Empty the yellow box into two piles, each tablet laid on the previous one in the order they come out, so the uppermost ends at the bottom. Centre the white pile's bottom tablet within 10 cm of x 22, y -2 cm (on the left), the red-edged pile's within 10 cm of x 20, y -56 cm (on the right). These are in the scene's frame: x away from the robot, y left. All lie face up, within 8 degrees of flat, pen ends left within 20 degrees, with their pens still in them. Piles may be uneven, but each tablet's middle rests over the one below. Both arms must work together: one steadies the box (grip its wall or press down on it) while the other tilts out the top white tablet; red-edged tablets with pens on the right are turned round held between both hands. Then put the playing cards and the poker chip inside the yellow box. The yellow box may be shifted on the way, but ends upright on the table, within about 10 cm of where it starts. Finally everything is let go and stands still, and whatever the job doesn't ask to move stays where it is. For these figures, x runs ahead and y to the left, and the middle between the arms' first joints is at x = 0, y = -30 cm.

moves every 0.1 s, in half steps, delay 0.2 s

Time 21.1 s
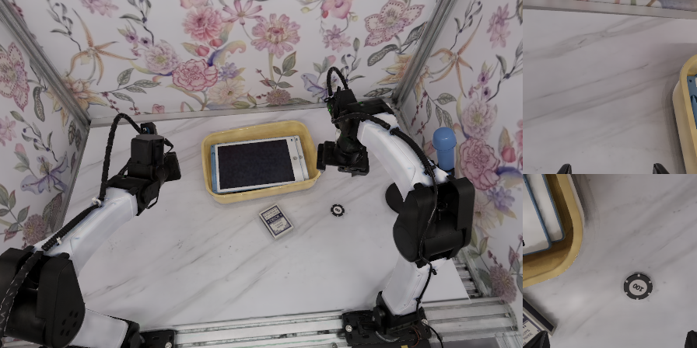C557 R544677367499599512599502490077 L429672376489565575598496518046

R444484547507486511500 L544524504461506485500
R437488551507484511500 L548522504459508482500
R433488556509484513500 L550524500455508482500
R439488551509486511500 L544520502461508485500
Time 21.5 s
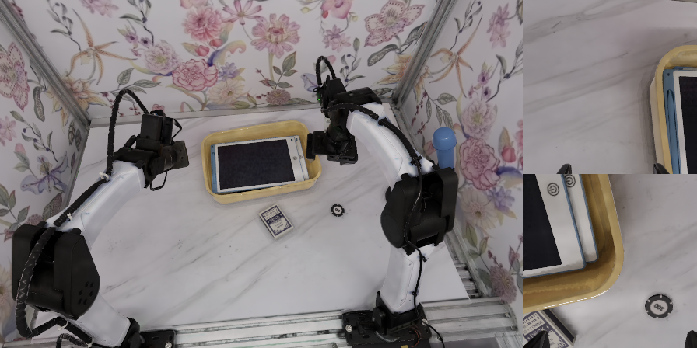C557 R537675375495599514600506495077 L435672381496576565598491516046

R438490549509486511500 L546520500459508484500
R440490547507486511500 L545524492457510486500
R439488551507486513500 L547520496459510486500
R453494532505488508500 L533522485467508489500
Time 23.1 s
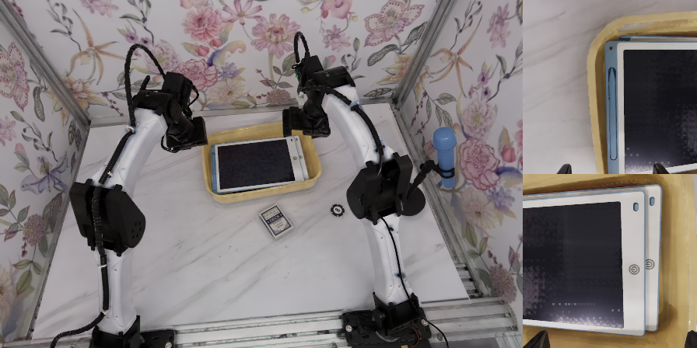C557 R520672395481596523598517510077 L449672390515593533597480512046

R480500496 L508516483488502499500
R480500496 L508516483490502499500
R480500498 L507514487492502499500
R484500499 L505510492
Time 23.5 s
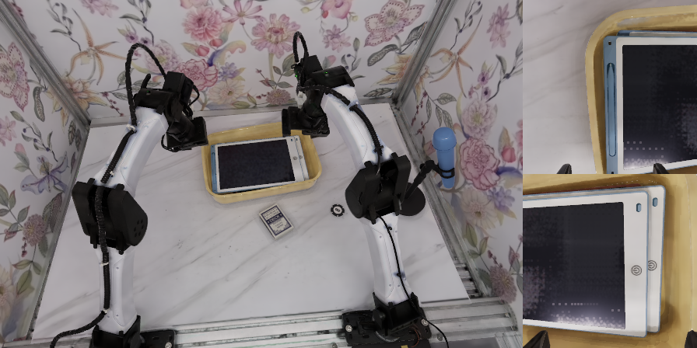C557 R520672395481596522598517510077 L450673389516594530597480512046

R488500501 L502510496
R496500502 L498508498
L498508500
L498506500
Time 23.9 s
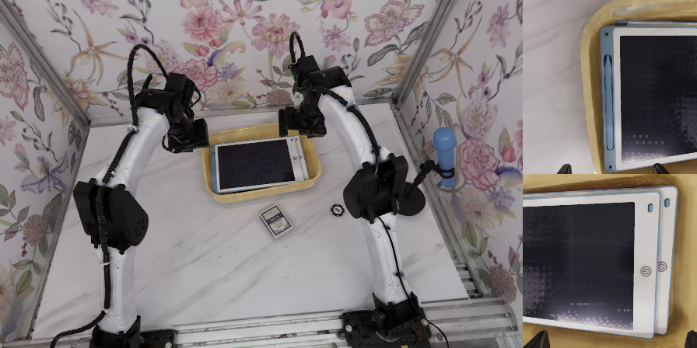C557 R518672395479595522598519512077 L451674388517594528597479512046

L498504500
hold
hold
hold
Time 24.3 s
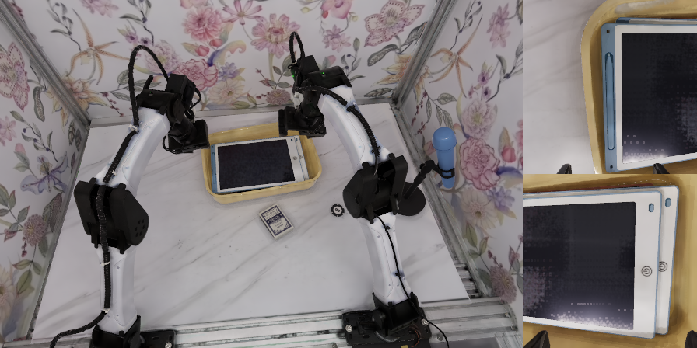C557 R517672395479595522598519512077 L451674388517595527597480512046

R494522522508502495486 L497516516499498510500
R488544541515504489486 L495534530500498520500
R488556551517504487492 L493538536500498524500
R492568543511502489500 L494548528502500520500
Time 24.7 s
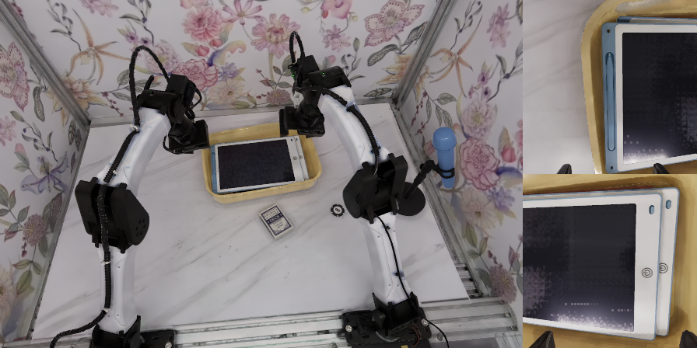C557 R517674396480595523598518513064 L451677390515595526598482512046

R501574536505502490500 L490542519503500514500
R510574525501502492500 L488536519507500509500
R515566517499502492500 L486530519508500505500
R517554513499502494500 L487526515508502505500
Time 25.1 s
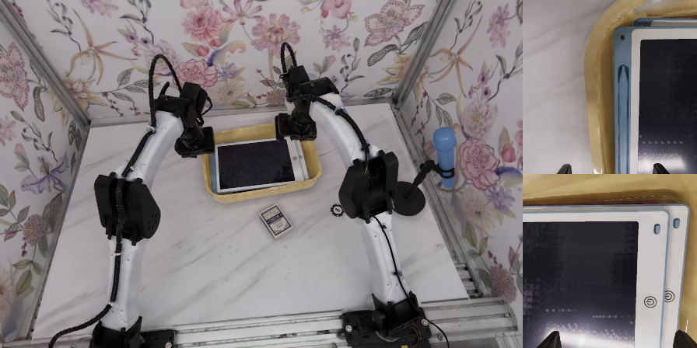C557 R515683400483595524598514514063 L451687392508597523599489513046

R519542514499502494500 L489514513508502503500
R517538510499502494500 L489502513508502503500
R518536506498502496500 L489492513510502503500
R520534504496504496500 L487490513508502503500
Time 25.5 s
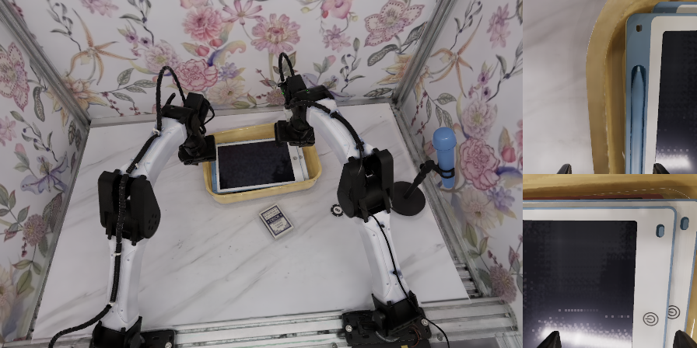C557 R515690400484596522598513515063 L451695391507598520599491513046

R520530506496504496500 L487494509506500503500
R519524508 L485492509508500503500
R521526508 L483496507506500503500
R519520508 L483492507506500503500
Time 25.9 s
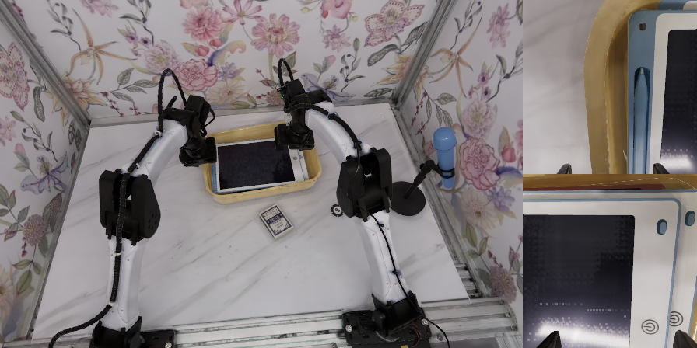C557 R515695400485597519598512514063 L451697391507598520599491512046

R520516506 L487476515510500501500
R517508508 L487474515510500501500
R515506507 L487474513508500501500
R518504506 L487474511508500503500
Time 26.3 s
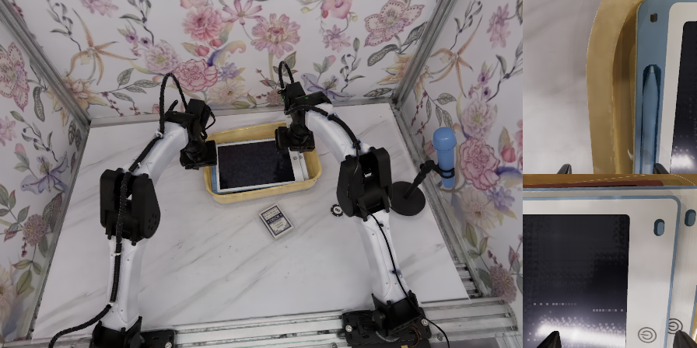C557 R516697400485597519598512514063 L450700391507598519599491512046

R518504506 L487474511508500503500
R516504505 L487474511508500503500
R510500503 L491476509508500501500
R504494504 L495476508508500501500
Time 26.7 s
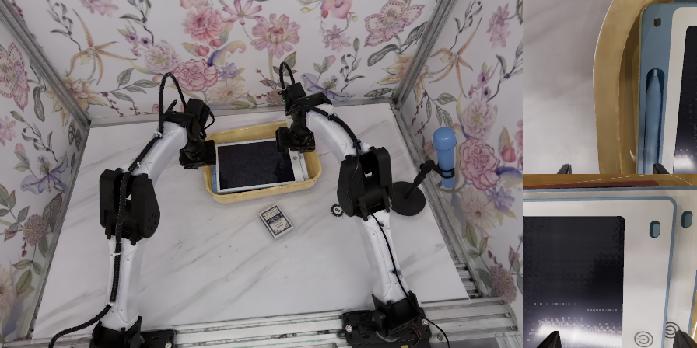C557 R517698400485597519598512513063 L449700391506598519599491512046

R500496500 L499476506506500501500
R500494500 L502482504
R500494500 L502492502
R498492500 L502498500
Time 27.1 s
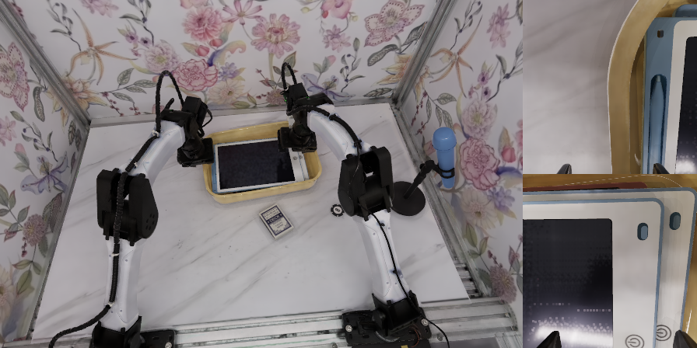C557 R518699401486597519599511513063 L448697392506597522599492512046

R498492500
R498494500
R498494500
R498494500
R500494500 L502502496
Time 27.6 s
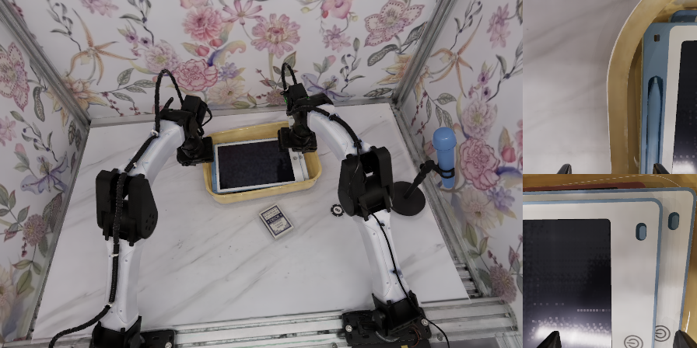C557 R518699401487597519599511513063 L448697392506597522599492512046

R500494500 L502502496
R500494500 L502502498
R500494500
R500494500
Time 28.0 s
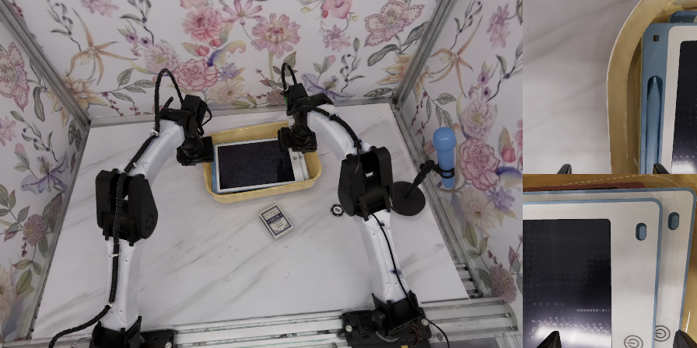C557 R518699401487597519599511513063 L448696392505597522599492512046

R500494500 L500506498
R498494500 L500506498
R500494500 L500506498
R500494500 L500506498
R500506500 L484514499
R500518498 L468522497
R500518498 L470520497
R500524500 L476522502502500496500
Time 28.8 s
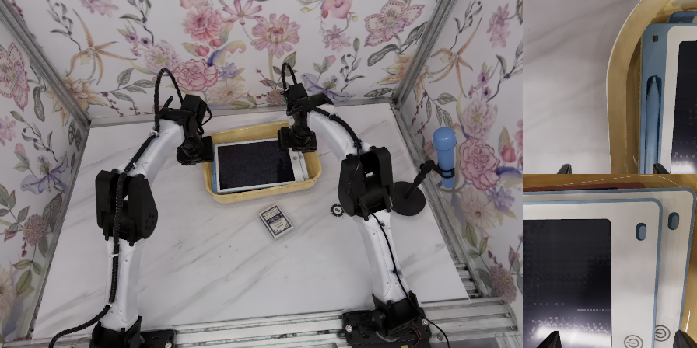C557 R518699401487597519599511513063 L448698391505598521599492512046

R499524506 L489516509506502495500
R500526504 L499520508506502495500
R500518504 L497514508504502496500
R498514504 L495512508504500496500
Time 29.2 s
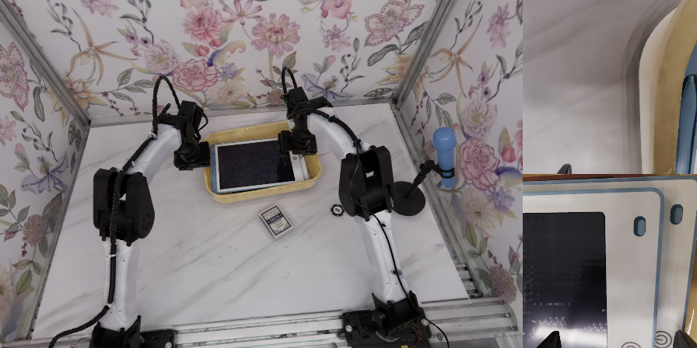C557 R518702400487597518599511513063 L445702391506598520599491512046

R498516504 L495514508504500496500
R500520502 L496520504
R500524502 L496518504503500494500
R500526500 L496518504503500494500
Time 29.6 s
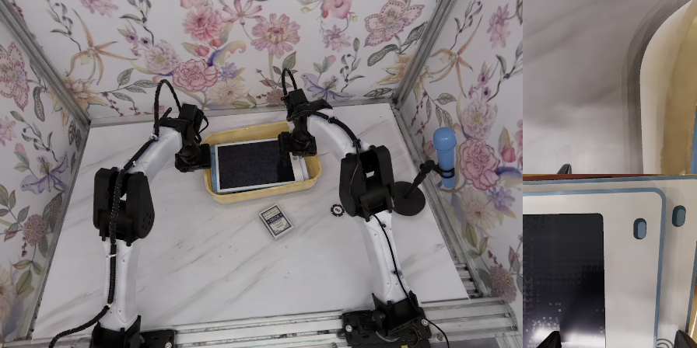C557 R518703400487597520599511513063 L446704391507597521599491512046

R500530500 L496516504
R500530498 L494512503
R500530498 L494506503
R500530498 L492504503
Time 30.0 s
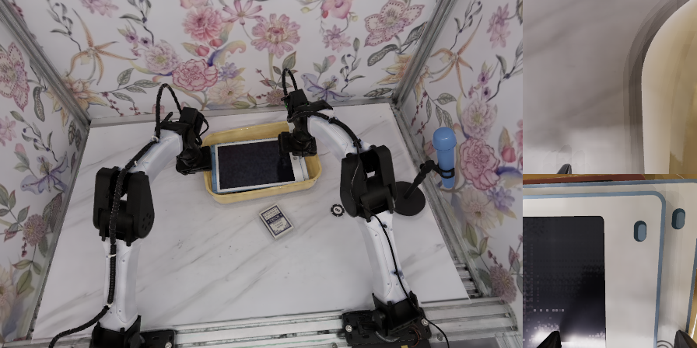C557 R518703401486597521599511513063 L446707391508597522599489512046

R500530496 L492504503
R500530496494500497500 L492504501
R500530496494500497500 L492504501
R500528496494500497500 L492504501
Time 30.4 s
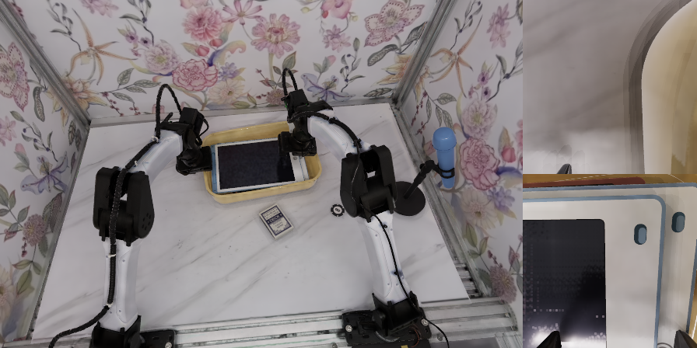C557 R518703401486597522598512513063 L446707391508597522599489512046

R502528496494500497500 L492502499
R502526496494500497500 L492502499
R502526496494500497500 L492502499
R500526496494500497500 L492502499
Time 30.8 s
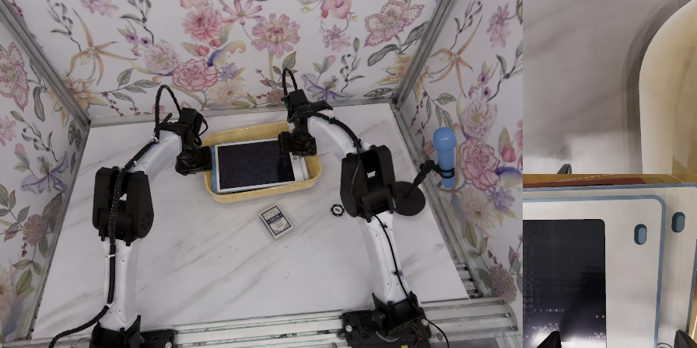C557 R518703401486597522598512513063 L446707392510597522598487511046

R500526496494500497500 L492502499
R502524496 L492502499
R502524496 L492502499
R502524496 L492502499
R500524496 L494502499
R502524496 L494502499
R502524496 L494502499
R502524496 L494502499
R500524496 L494502499
R500524496 L494502499
R502524496 L494502499
R496518496494500505500 L514500503501500490500
R488512495493500511500 L536498507504500480500
R482506494492498517500 L555496513505498468500
R476500494492498523500 L571494516507498462500
R462494493491498535500 L587492516508500455500
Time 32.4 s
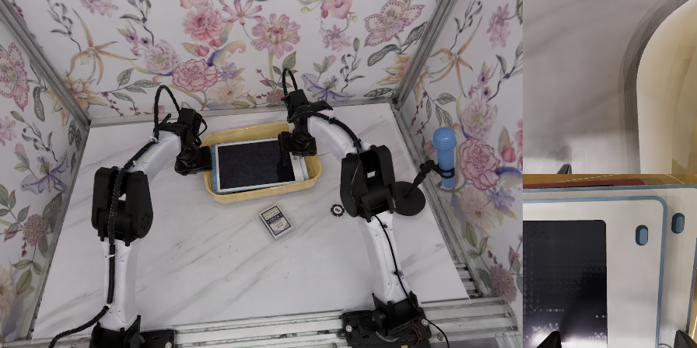C557 R518703401486597522598512513063 L447708392513597523598484511046

R451490492490498543500 L599490513508502449500
R447488487490498545500 L596488506506504452500
R447486483490498545500 L594486504506506454500
R448488479491496535500 L586484505505508464500
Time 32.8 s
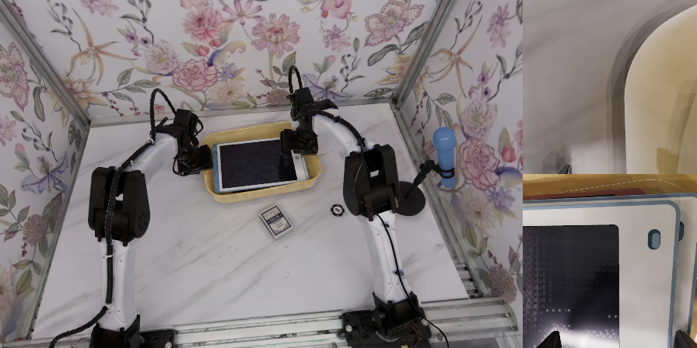C557 R518702403475595521597523511063 L449708393525593525594470516046

R450492478492494527500 L582482503505510470500
R448492477492492525500 L582480499504510472500
R446490475490492525500 L585480497502512472500
R444486475489492529500 L583456493503512470500
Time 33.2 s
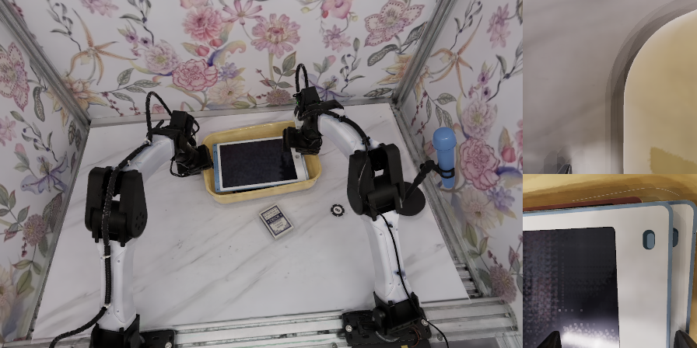C557 R518701403471593522596528509063 L449708393529592526593466517046

R440482475489492533500 L581430491501512470500
R442482475491492535500 L579410491501512466500
R444482475491492533500 L581396495505512464500
R446482473491492531500 L580388501509512463500
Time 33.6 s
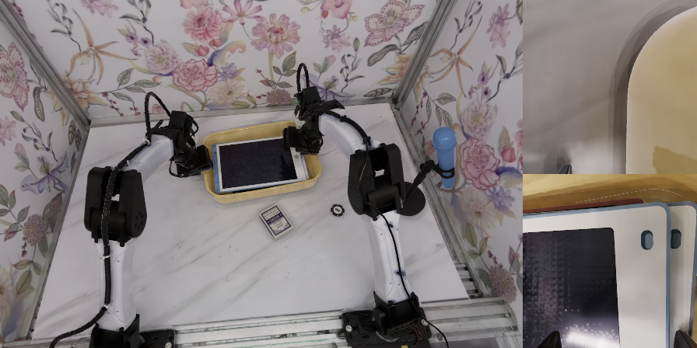C557 R517701403467592521594532509063 L448708392530593523592466519046

R448484471490492527500 L580390507513512463500
R450486470490492525500 L579400511513512465500
R452486470490490523500 L577412511513512467500
R455486468490490521500 L578420509511512469500
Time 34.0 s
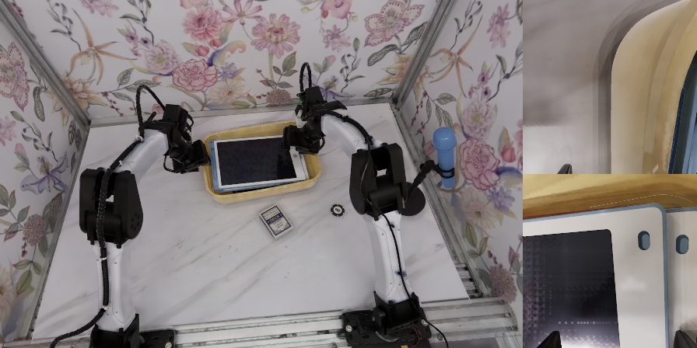C557 R516701404462590522593537509063 L448700392534591524590461519046

R455486468490490519500 L576424507511512471500
R457488468488492519500 L576422509513512471500
R461488469488492517500 L574422508513512471500
R461488469488492517500 L576424509512512473500
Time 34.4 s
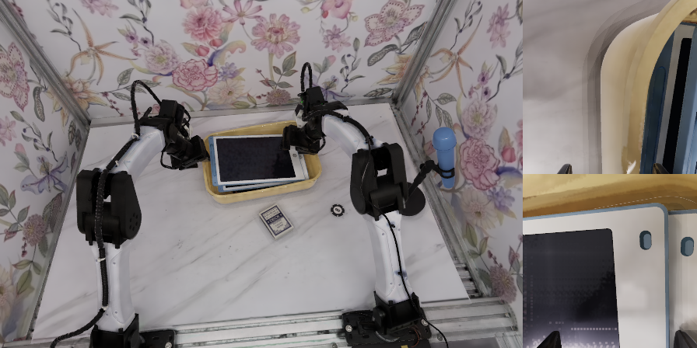C557 R516700404460589522592539509063 L448697393536590524589459519046

R463488469489492515500 L576426509512512473500
R465488469491492515500 L578432507512512473500
R464488471491492515500 L578438505512512473500
R464490471491492515500 L578440505512512475500
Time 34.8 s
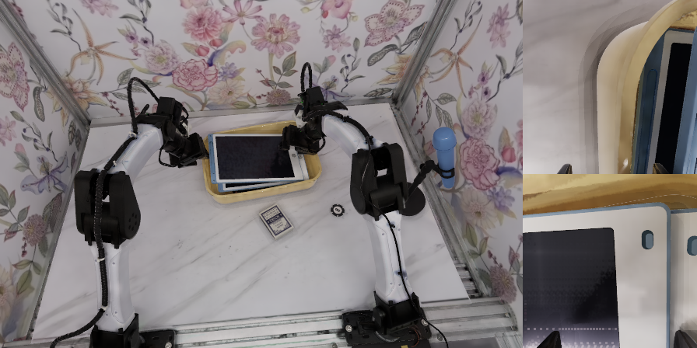C557 R515700404459589521591540509063 L448695393537589525589458519046

R464488471489492515500 L576440505510512475500
R464488471489492515500 L576444505510512475500
R464488471489492515500 L574448502510512475500
R464488471489492513500 L570458498508512477500
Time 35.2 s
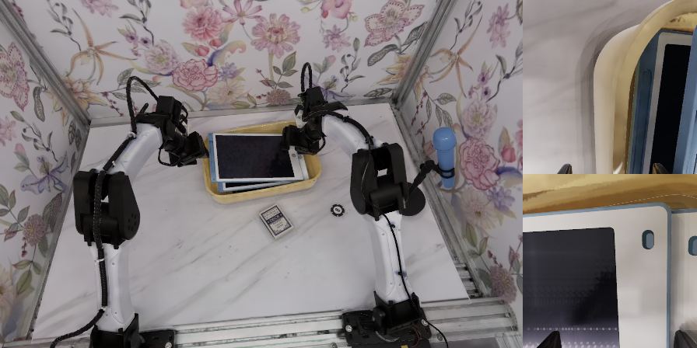C557 R515700404459589521591540509063 L448693394537589527588457518046

R464488471491492513500 L564472498506514478500
R464488471491492513500 L561488495502514482500
R464488471491492513500 L557498495500514482500
R464488471489492513500 L557500495499514484500
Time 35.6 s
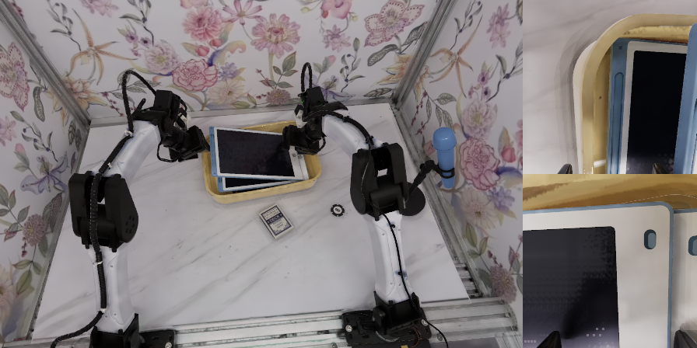C557 R515700404459589521591540509063 L449687394539587530587454517046

R464488471489492513500 L557502495499514484500
R464488471489492513500 L557502495499514484500
R454486470489494513500 L546508498503514484500
R442482471489496513500 L536512499508514483500
R420482469489496513500 L514518495510514483500
R401482465491496513500 L493522487508512483500
R379482461491494513500 L473522488507512485500
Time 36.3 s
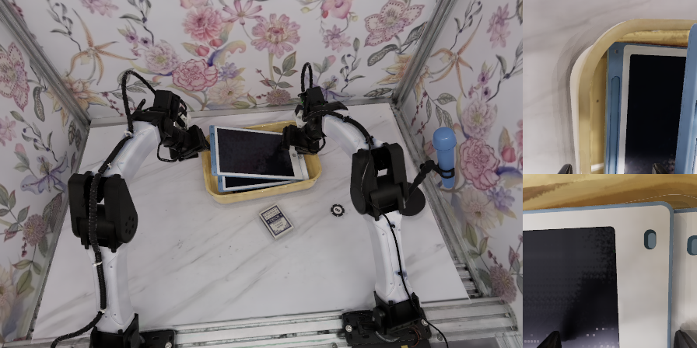C557 R515700404459589521591540507063 L450688395541585533587453515046

R367482458491490515500 L461518491507510487500
R365480464493488515500 L462512497511510487500
R367480464495488516500 L468510499513510485500
R398482467497488516500 L482526496514510481500
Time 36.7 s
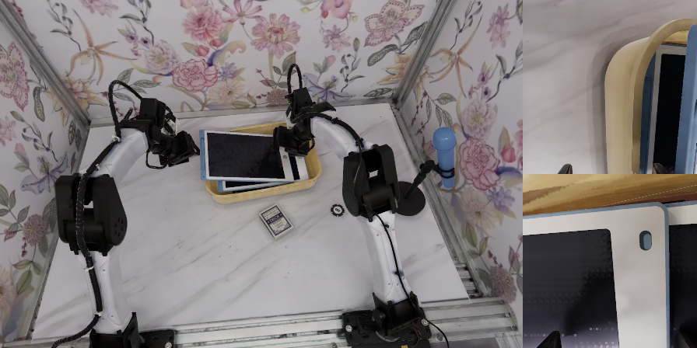C557 R505700402460589520592539506063 L438690393541584535586451516046

R424484469497486516500 L493542493516510477500
R454484474497488514500 L487540485512512477500
R474486478495488510500 L475528482510512477500
R488488477495490508500 L459504490512508479500
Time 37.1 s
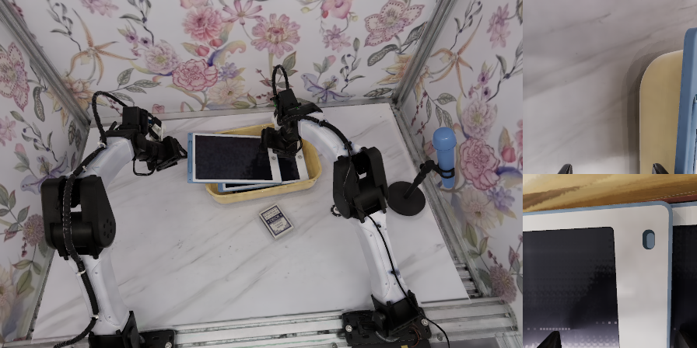C557 R499700401460589520591540507063 L432696391545580540583447515046

R498488478494490503500 L449498492512502483500
R506490478496492502500 L447502491509500489500
R512484479494494496500 L457500490509498487500
R518480479495496492500 L471498489507498485500
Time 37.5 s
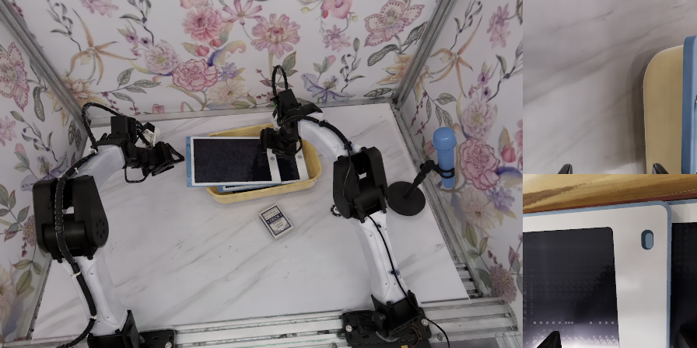C557 R498700400458589519591541509063 L426694391552573544578439510046

R522476482493496489500 L477496488507496485500
R521476484495498490500 L481498492505496486500
R519470494499498492500 L481500490503496488500
R515466507505500492500 L477506490501494490500
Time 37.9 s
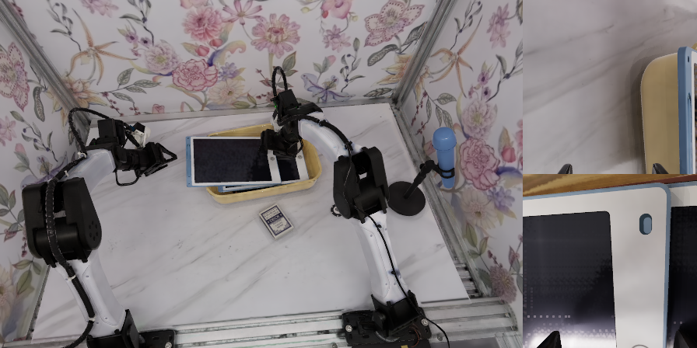C557 R500700397460591514592539509063 L423692391555568549575434508046

R513460515508500495500 L475510484497494490500
R512458519510500495500 L471512483497492490500
R513460517510500495500 L473510484497494490500
R513466517510500495500 L479514486497494492500
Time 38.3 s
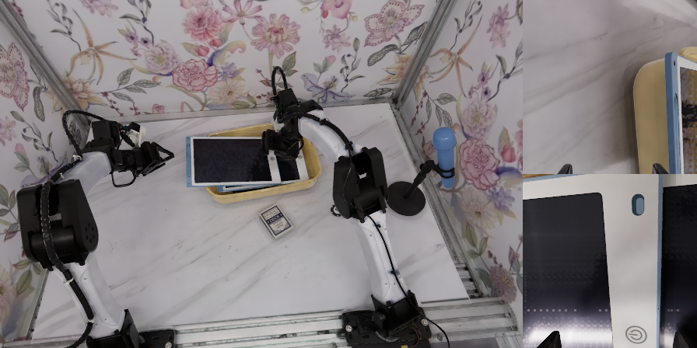C557 R500699397462591513592537509063 L421690390556565551572431508046

R511470515510500497500 L485516489497496494500
R509472515508500497500 L489518489496498496500
R509472515508500497500 L489518489494498496500
R509472515508500497500 L489518489494498496500
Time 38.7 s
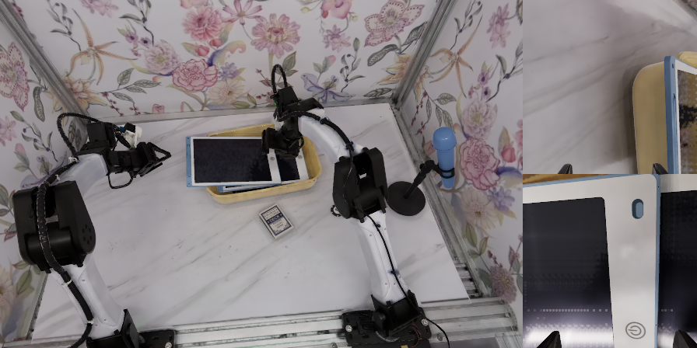C557 R501698397462592513593537509063 L420689390557563553571430508046

R509474513508500499500 L489518489494498497500
R505482506 L493516491
R504486504 L496512496
R500486502 L500508498
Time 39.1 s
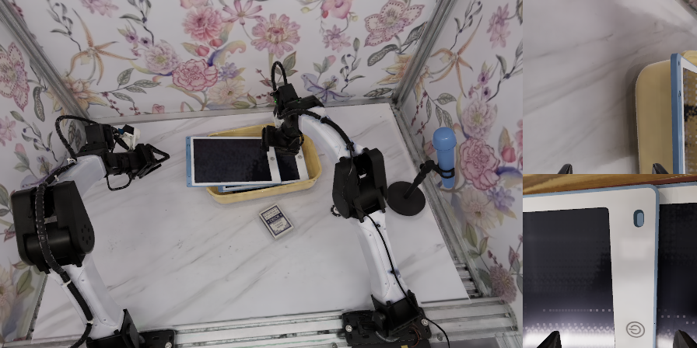C557 R501696398464592515593535511063 L418691389557563553570429510046

R500486502 L502506498
R498488502 L500506498
R500488502 L500506498
R500488502 L500506498
R500488502 L500506498
R498488502 L500506498
R498488502 L500506500
R498488502 L500506500
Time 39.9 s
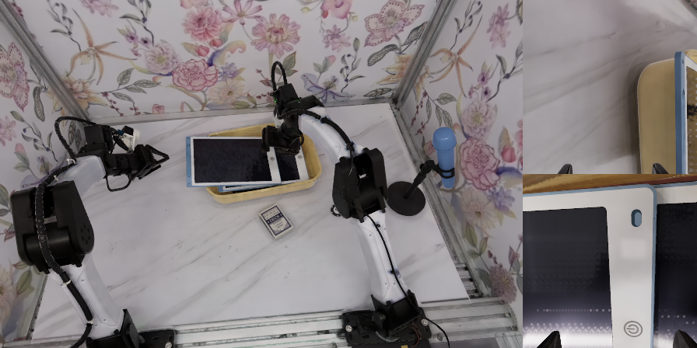C557 R501696398464592515593535511063 L419691389557563552570429510046

R498488502 L500504500
R498490502 L500504500
R498494502 L500504502
L500504502
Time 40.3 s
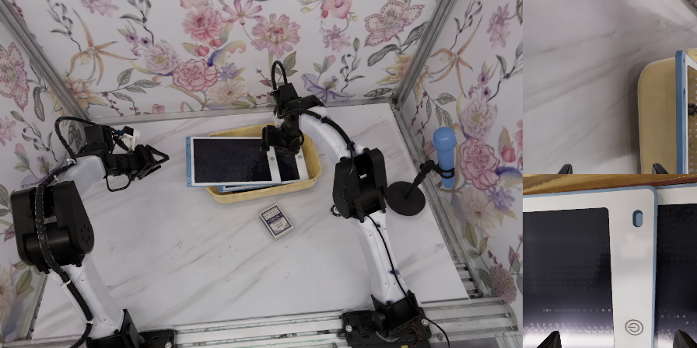C557 R501695398464592516593535511063 L419691388557563552570429510046

hold
hold
hold
hold
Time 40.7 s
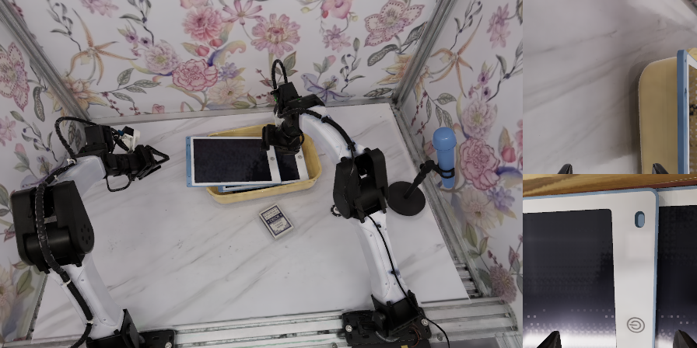C557 R501695398464592516593535511063 L419691388557564552570429510046

hold
hold
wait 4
R504474494500500498500 L507488507507496491538
R509444493500500496500 L515476511514492479538
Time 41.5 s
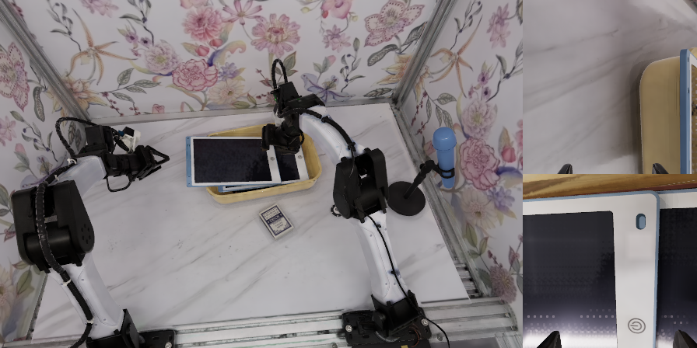C557 R501694399463592517593535512063 L419692388557564552570429511046

R511438491 L517474510514490477521
R538452499503498488500 L522472504514490473500
R568486504502496480500 L522460504516488473500
R576504505500496478500 L522452506518490475500
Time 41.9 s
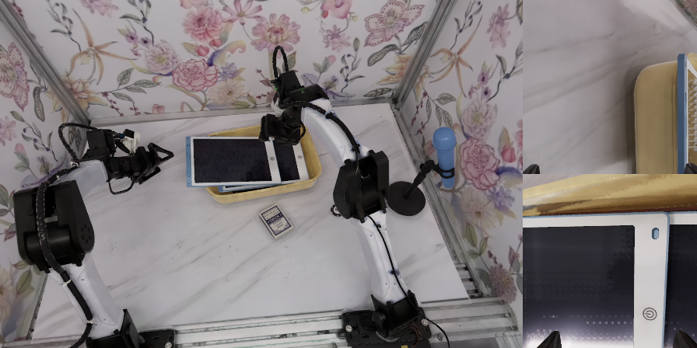C557 R500682401461589523592537514063 L420693389560558555563423512083

R591506518504496476500 L522444504520490476500
R594506522508494475500 L521436508524488476500
R581506519508492477500 L522438504522490478500
R585504519508492477500 L526440504522490476500
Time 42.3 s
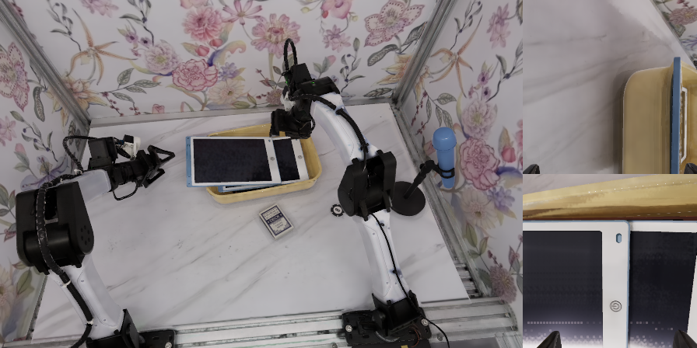C557 R512681404468592524595528516063 L421693388562549561553416514083

R589502520508492477500 L528440504522490474500
R581502517508492479500 L526444502520492476500
R585510519506494478500 L526444502522490474500
R587518518504494478500 L524442504524488472500
